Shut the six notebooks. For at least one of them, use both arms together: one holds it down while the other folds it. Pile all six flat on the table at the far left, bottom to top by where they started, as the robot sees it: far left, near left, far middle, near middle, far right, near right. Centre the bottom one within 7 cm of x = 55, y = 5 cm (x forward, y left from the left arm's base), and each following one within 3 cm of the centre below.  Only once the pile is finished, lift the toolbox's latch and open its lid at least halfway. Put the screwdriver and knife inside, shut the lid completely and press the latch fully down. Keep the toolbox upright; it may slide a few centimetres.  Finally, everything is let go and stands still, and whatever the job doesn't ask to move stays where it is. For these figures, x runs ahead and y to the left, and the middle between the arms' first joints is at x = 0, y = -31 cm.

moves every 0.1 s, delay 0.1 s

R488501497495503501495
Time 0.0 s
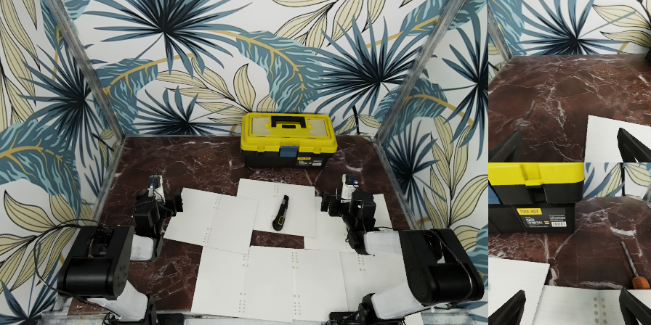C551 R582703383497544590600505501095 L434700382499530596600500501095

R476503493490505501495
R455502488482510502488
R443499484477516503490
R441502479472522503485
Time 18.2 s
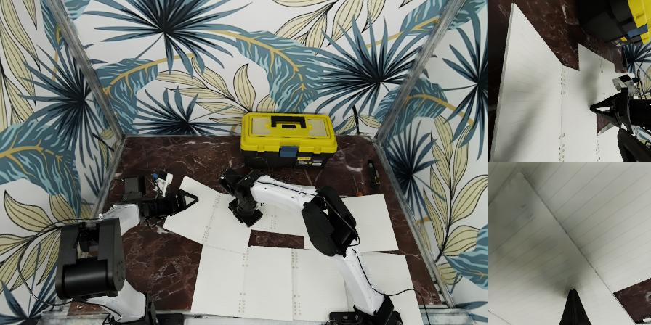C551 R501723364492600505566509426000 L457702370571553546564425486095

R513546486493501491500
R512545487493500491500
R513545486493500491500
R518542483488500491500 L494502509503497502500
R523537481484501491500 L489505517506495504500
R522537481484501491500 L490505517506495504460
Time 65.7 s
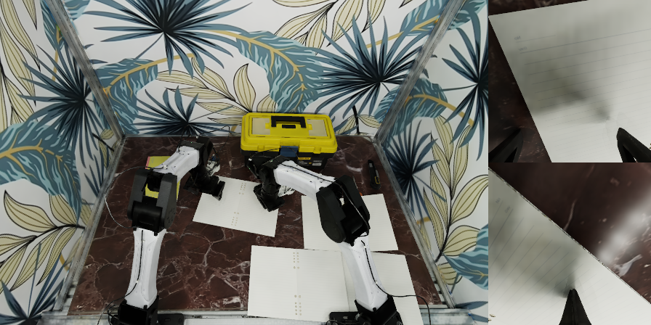C551 R522723378497600504549504413000 L468722388517599497592483465094

R506545492494498497500 L522511486492503498500
R505545492494498497500 L532510481492504494500
R505545492494498497500 L539508479491504490500
R506545492494498497500 L532507482492502490500
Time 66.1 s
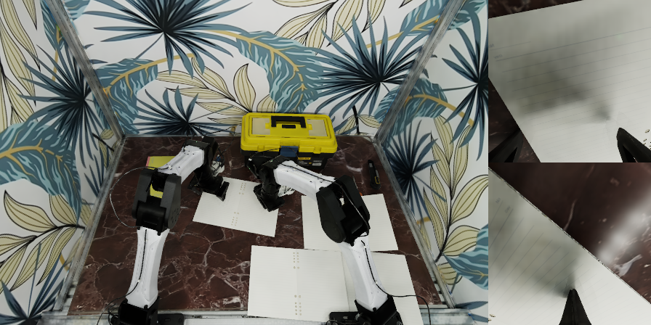C551 R522723378498600504549504413000 L472722388516599495591483463094

R506545492494498497500 L531505483492502489500
R505546492494498497500 L532503484492502489500
R505545492494498497500 L532500483492503488500
R505545492494498497500 L532494484493503488500
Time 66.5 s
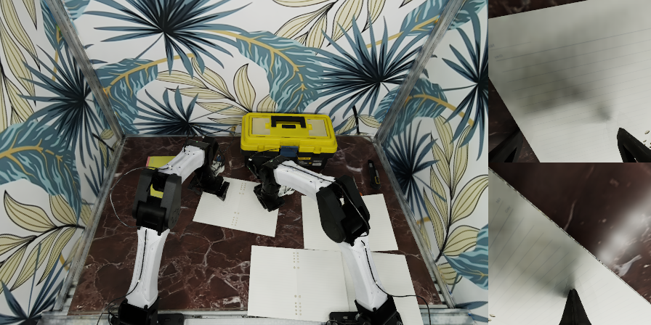C551 R523723378498600504549504413000 L472722388516599495592483463095

R506545492494498497500 L533488486494503488500
R506545492494498497500 L534483487494503488500
R505545492494499497500 L535478488494503488500
R505545492494498497500 L536475488495503488500
R504546491494498498500 L535475487496503488500
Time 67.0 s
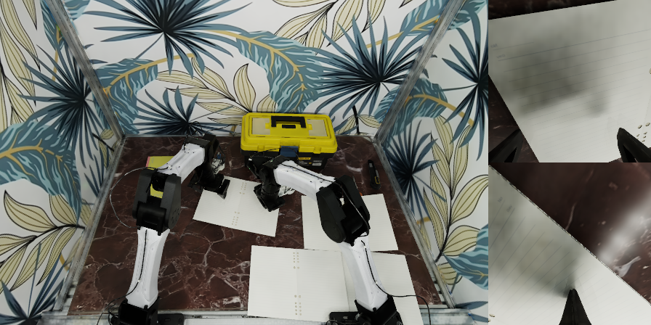C551 R523723378498600504549504413000 L473719388516599496592483464095

R504546491494499498500 L534478485499502487500
R504546491494499498500 L534477484502502486500
R505545492494499498500 L535475482506502485500
R505545492494499498500 L535474482508502484500
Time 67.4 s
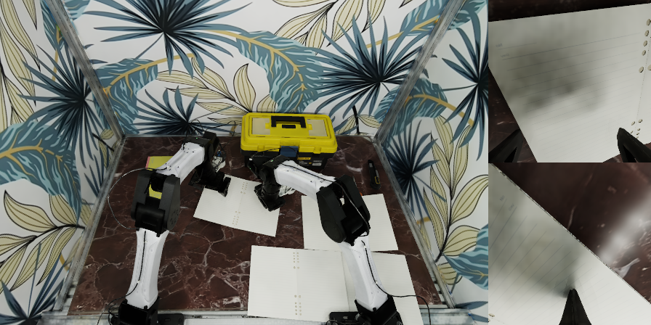C551 R523723378499600504549504413000 L474716389518598500592483464095

R504545492494499498500 L535476481509502484500
R504545491494499498500 L535481481508502484500
R503545491494499498500 L534484481508502484500
R503546492494499498500 L533486481508502485500
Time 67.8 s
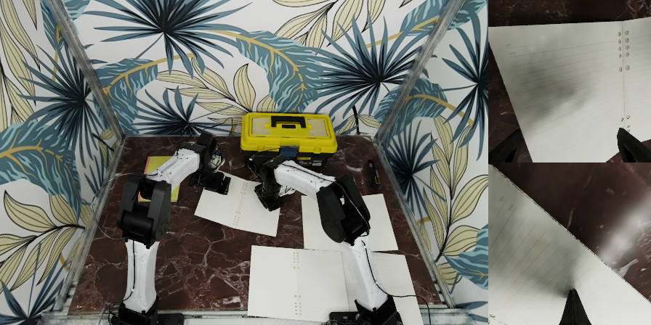C551 R524723378499600504549504413000 L475711388524596515591483463095

R503546492494499499500 L533487481507501484500
R503545492494499499500 L533488481507500484500
R502546492494499499500 L532488481504499483500
R502546492494499499500 L532488481503499481500
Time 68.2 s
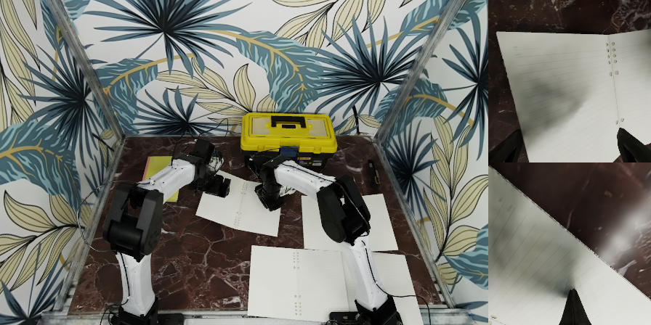C551 R524723378500600504549504413000 L477708386529592528592482465095

R501546492494499499500 L531487482500499478500
R501545492494499499500 L530487481498499476500
R501545492494499499500 L529487482496498472500
R501545492494499499500 L528488482495497470500
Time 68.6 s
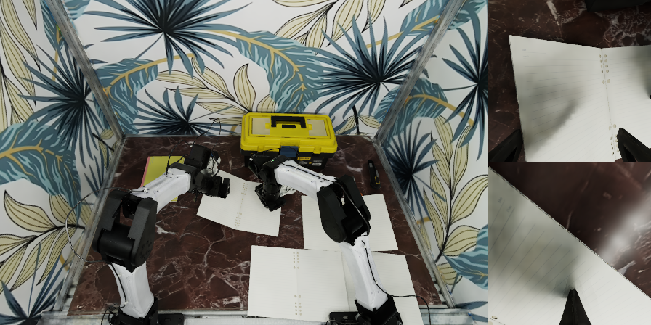C551 R524723378500600504549504413000 L477706386533587537593478470095

R501545492494499499500 L525489481493497467500
R501545492494499500500 L524490480492498466500
R501546492494499500500 L521491480492500465500
R500546491494499500500 L514490486495498466500
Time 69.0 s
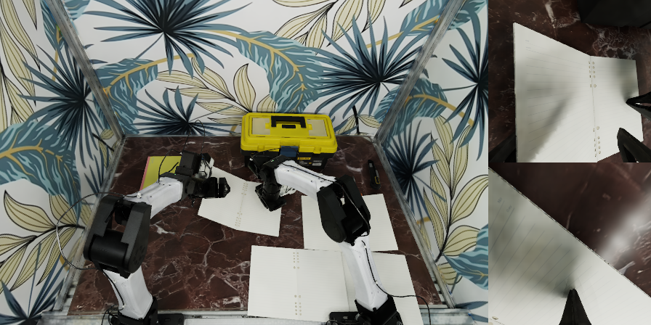C551 R524723378500600504549504413000 L479706385547578541588458479095

R500546492494499500500 L502482503502494470500
R500546492494499500500 L491475515508490472500
R500545492494499500500 L495473517509493480500
R500545492494499500500 L500473514509497487500
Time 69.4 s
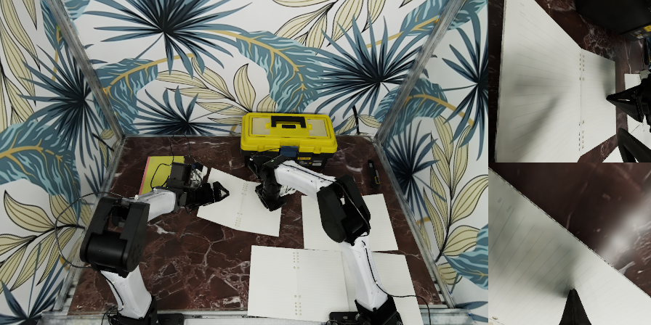C551 R524723378500600504549504413000 L479709380565564540573432490095

R500545492494499500500 L505474511508500492500
R500545492494499500500 L504479507507501494500
R500545492494499500500 L503481505506501495500
R500545492494499500500 L502483504505501496500
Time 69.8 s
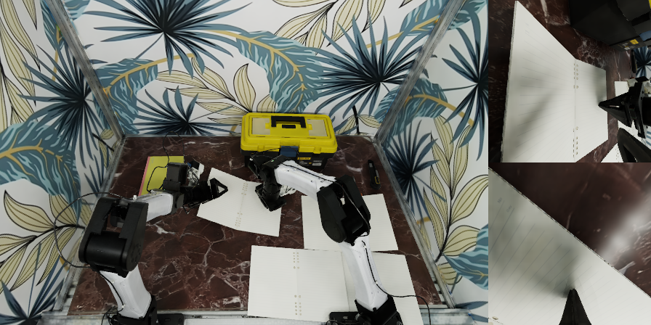C551 R524723378500600504549504413000 L479707382568559544569428489095

R500546491493499500500 L501486503504500497500
R500546491493499500500 L500492502
R500545491493499500500 L499498501
R500545491493499500500 L498502500
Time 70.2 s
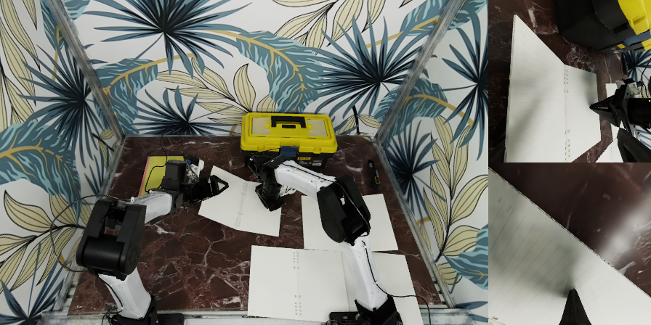C551 R524723378500600505549504413000 L480702384571554546566426485095

R500545492493499500500 L498503499
R500545492493499500500 L499503499
R500545491494499500500 L500503499
R500545491494499500500 L500502499
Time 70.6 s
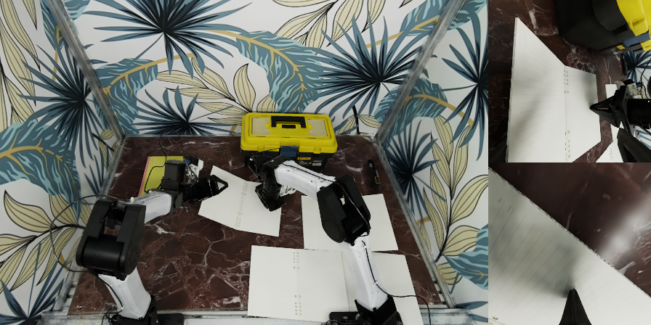C551 R524723378500600505549504413000 L480702384570554546566426485095

R500545491493499500500 L500502499
R501546492493499500500 L500502499
R500545492493499500500 L500502499
R500545492494499500500 L500502499
R500545491493498500500 L500502499
R500545491493499500500
R500545491493499500500
R500545491493499500500
R500537493495499500500 L501503508503495502500
R500529495496499500500 L502504516506490503500
R500530495496499500500 L502503516506491502460
R500530494496499500500 L503500513505494501460
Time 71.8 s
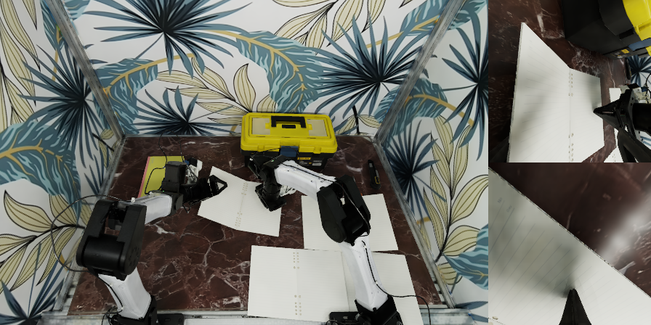C551 R524723378500600505549504413000 L479703385567555550568428488085

R500530494496499500500 L502500510504497500460
R500530494496499500500 L502502506502498500460
R500530494496499500500 L503503504501499500460
R500530495496499500500 L503504503501500500474
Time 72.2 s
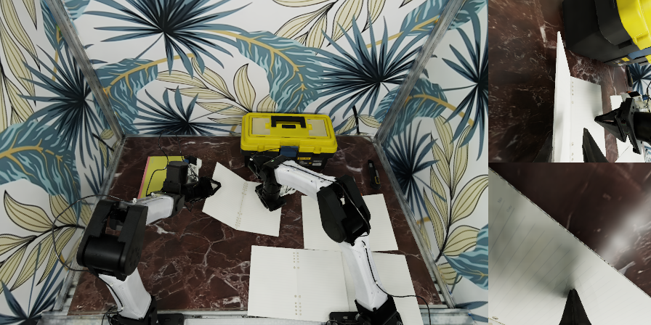C551 R524723378500600505549504413000 L479702387564553555569429488027

R500530494496499500500 L503504502501500500491
R500530494495499500500 L502504501
R500530493495499500500 L502503500
R500530493495499500500 L502503500
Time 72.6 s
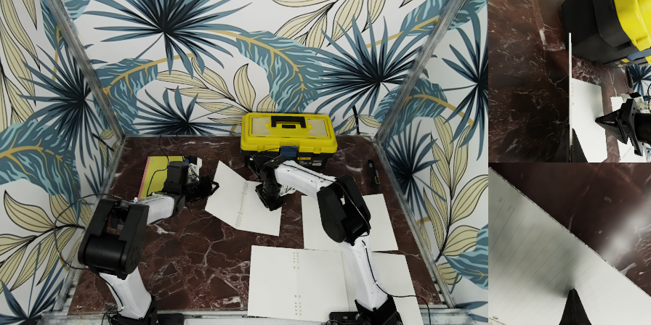C551 R525723379500600505549504413000 L479702388564552556569429487002

R499503495497499500500 L498494499499500501499
R499476498499500500500 L494486498499500503499
R502464498 L487469497500500505499
R505457499 L480453496500500508499
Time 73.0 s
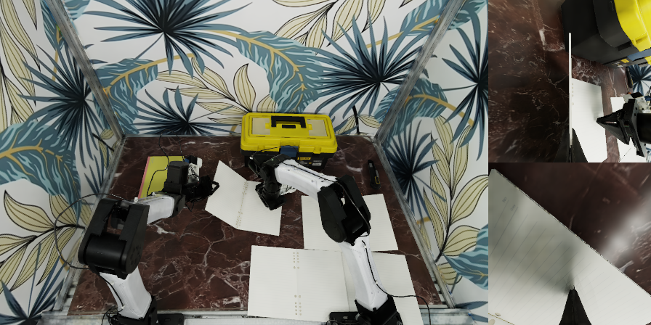C551 R525722379501600505549504413000 L479702388564552556569429487002

R522465485497498499500 L473431494502500512499
R537476472494497498500 L466414494505500515499
R542493450489495495500 L463408490505499518499
R542505436486493493500 L463412484503497520499
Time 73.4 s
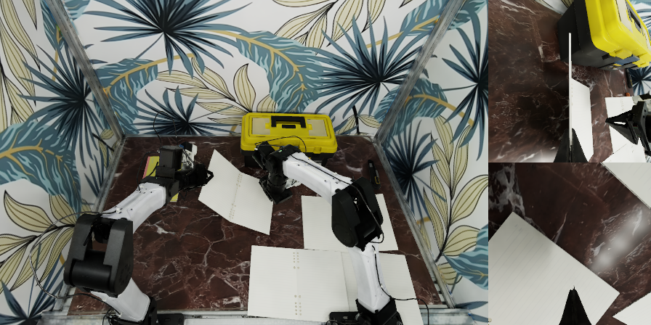C551 R529708375500600506549505413000 L474683389558557558576436486002

R532513426485491492500 L461425478500495525499
R526515423485491492500 L457436475499493529499
R519515421485490492500 L452455488498492534499
R517514422486490492500 L449468501498492537499
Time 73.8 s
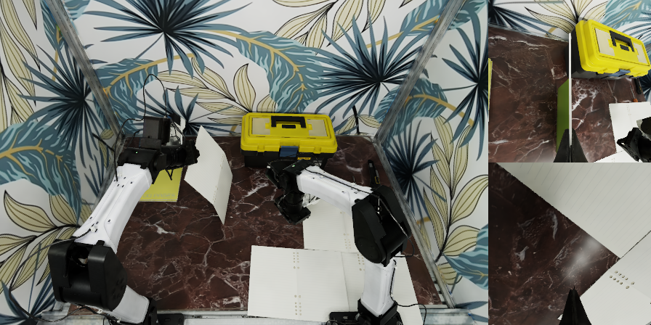C551 R541710353509599493554489417000 L465658389542564564589455487002

R518516421486491492500 L450483527498492539499
R519517420485492491500 L449496545497492540499
R515515432487495492500 L453502549497493536499
R512513445489497493500 L457498543498495532499
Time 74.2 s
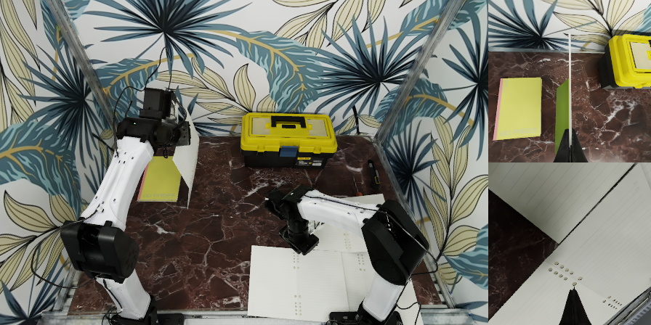C551 R546713332518597484562476425000 L455651399517572567598483494002

R508518465492500496500 L465491529499496526499
R507524478494502497500 L470485521500497521499
R504527488496503499500 L476485506500498514499
R501528492496502499500 L481488496499499510499
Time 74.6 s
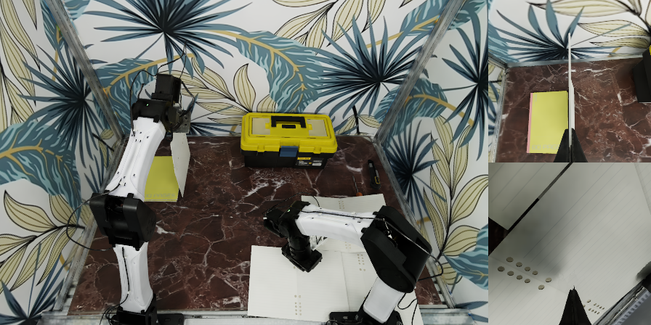C551 R548717320524595479563469429000 L447654416494574567600510498002

R500525494497501500500 L485491490498499506499
R499521495497501500500 L487489491499499505499
R498518496498501501500 L488488493501499504499
R498517496 L488487494501499503499
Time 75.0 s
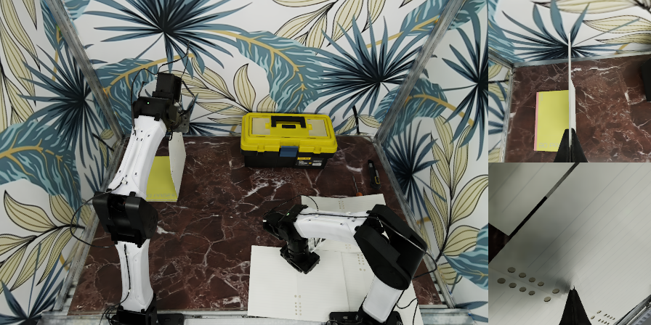C551 R547721321522596480563471428000 L446654415491576565599513498002

R501516494496501499500 L490488495
R503514491496501498500 L491488495
R504512490495501498500 L494491497
R504512490495501498500 L498495497
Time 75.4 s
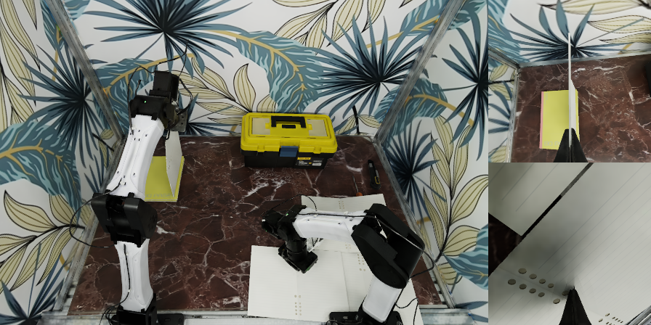C551 R546723322520596482564473428000 L443652415489575565599516498002

R505511490495501498500 L500495498
R504512490495501498500 L501495498
R504511491496501498500 L501494499
R505511491496501498500 L501494499
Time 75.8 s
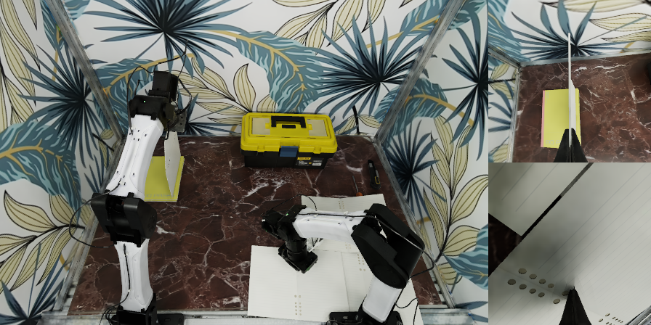C551 R546723322520596482564473428000 L443653414488576564599517498002

R504511491496501498500 L501494499
R504511491496501498500 L501495499
R504511491496501498500 L501497500
R504511491496501498500 L501498500
R504511491495501498500
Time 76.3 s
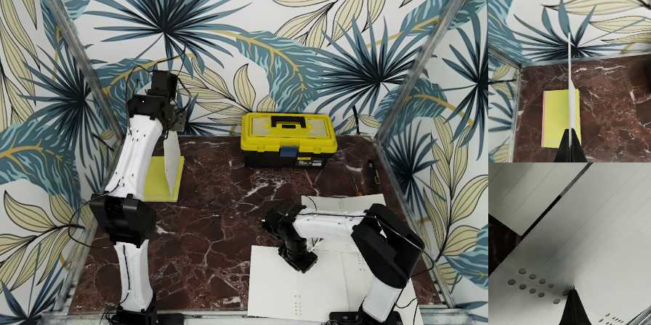C551 R546723322520596482563473427000 L443651414488575565599517498002

R504511491496501498500
R504511491496501498500
R500511495495501498500 L491505501
R495511500495501498500 L482509501500501501499
R489512506495501498500 L470518501
R483512512497501500500 L464524503501501502499
R479512516 L467525506502502502499
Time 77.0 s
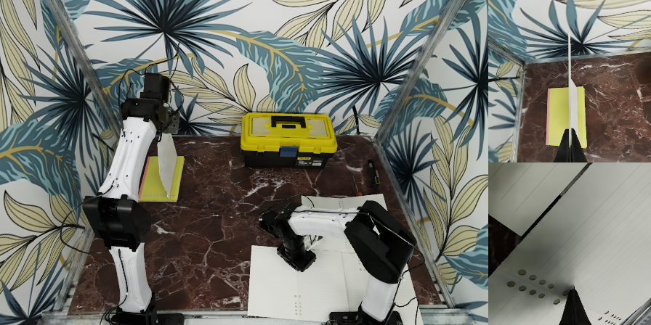C551 R546723322525594478562467429000 L436654412487576564599517500002

R473513522501501504500 L471527509502503503499
R467513528503501506500 L474535509501504504499
R465513531504501507500 L476539508500504504499
R465514532505501507500 L479544506499504504499
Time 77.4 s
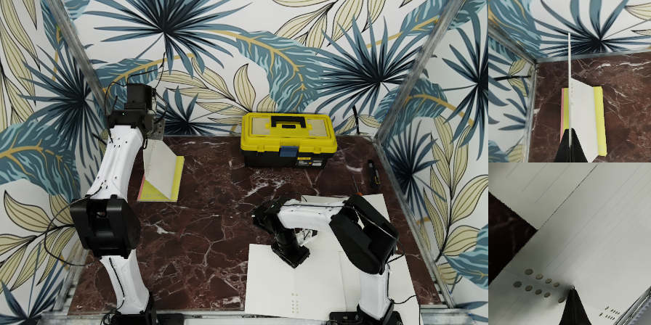C551 R542723325528592473560461431000 L424660412482574565598522502002

R466514533505501507500 L480543507500504505499
R468515531505500506500 L482537507502504506499
R469515532505500506500 L485535507503503508499
R469516532505500505500 L488536507504503509499
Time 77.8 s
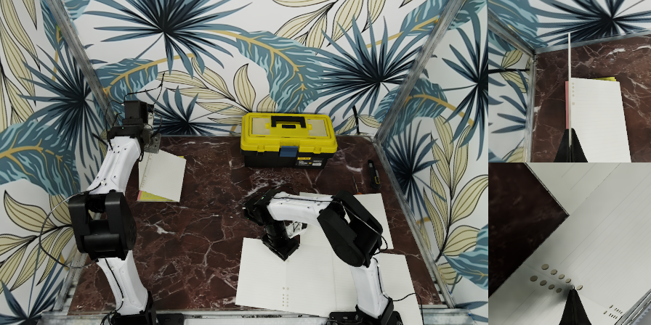C551 R535723331527592473561462430000 L417675412481575563597525499002

R471516531504500505500 L491536507504502510499
R475516527504500504500 L495539506503501513499
R478516524504500504500 L500540507503501517499
R482516520503500503500 L503536507503501517499
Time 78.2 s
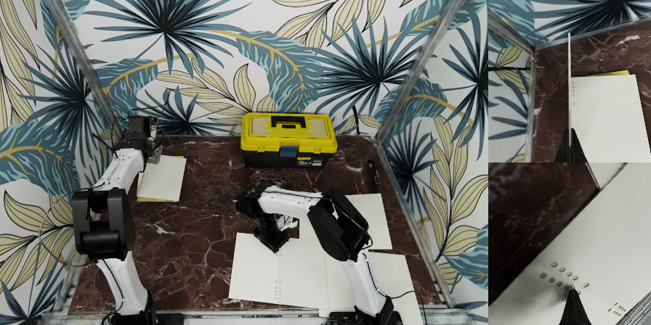C551 R528723337526593474561463430000 L415686412475573564594534498002

R487511515503500503500 L511534506502501520499
R493505511502500502500 L516532506501500524499
R496496508 L514532505500499523499
R496487507 L511532503498499521499
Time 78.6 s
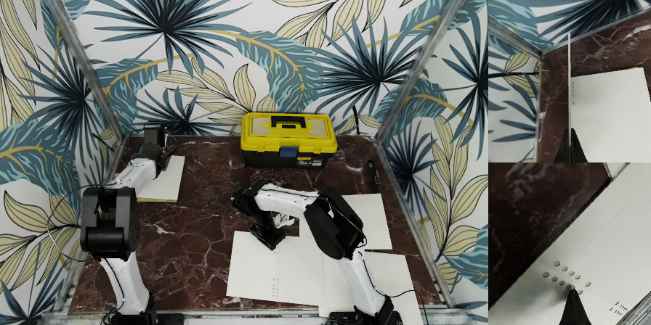C551 R526723339526593474561463430000 L419692413464564567586551498002

R502473504503501503500 L501526501498498514519
R509460500503502503500 L496519500499498509519
R511460498503502503500 L494518498498498505513
R524465491506504505500 L498525496496499504520
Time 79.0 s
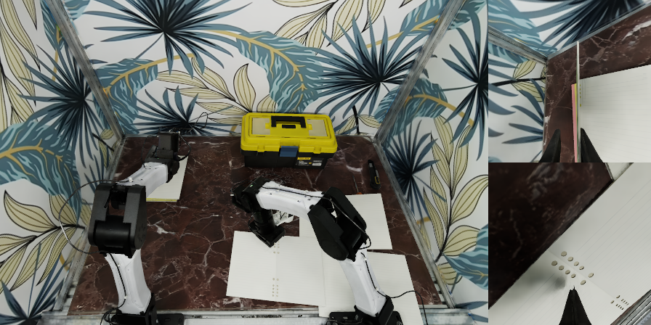C551 R524718341522595478563469429000 L422693415456558569579562498020

R537477485507506507500 L501531495495499503520
R537485486507507506500 L502533494494499502511
R531487493512507511500 L506539494494499502521
R528491496516507513500 L509545493493499501520
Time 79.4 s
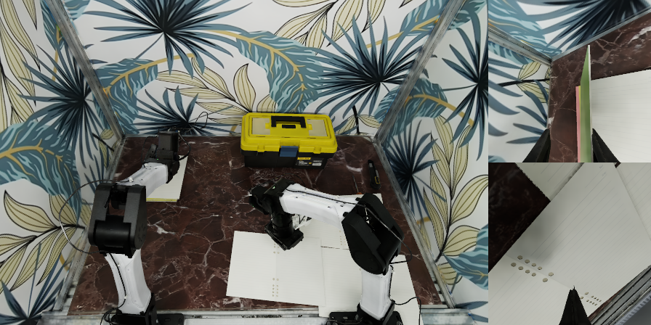C551 R535711335516597482561476424000 L421692415454555570578563501044

R527494494514506511500 L510547493493500501510
R522493499514506511500 L513550492493500500521
R516495504513505510500 L513550492494499500521
R512498504510504507500 L515550493494498500526
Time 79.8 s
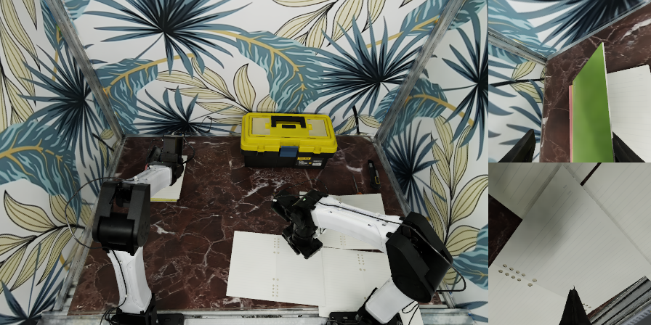C551 R545710330505600492557491419000 L424697415455556570577564499074

R505497506507502504500 L516548493494498500515
R500497508505501502500 L517542492495498500508
R500498506503500501500 L517535492496498500500
R501498505 L521528493496498500500
